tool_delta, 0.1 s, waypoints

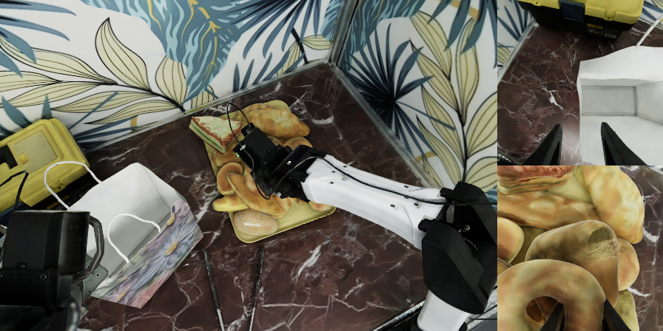R 57 670 341, 3 83 56, 82 -34 47, 31. L -272 479 67, -44 84 32, 60 1 80, 41. Camera 774, -1 89 46, 100 1 0

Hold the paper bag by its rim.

R492505480500500500498 L512501510500500500499
